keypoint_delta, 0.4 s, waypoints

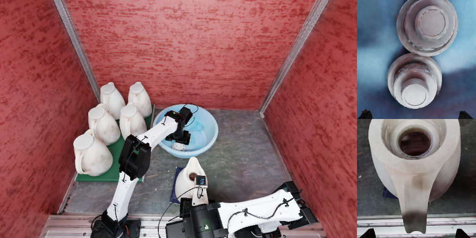R 82 659 184, 0 79 62, 100 3 -4, 67. L 24 771 529, 7 98 20, 97 -2 -25, 75. Camera 867, 2 74 67, 100 -3 0

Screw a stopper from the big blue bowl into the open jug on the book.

R492503495502506497511501495 L499501500504501497495500499
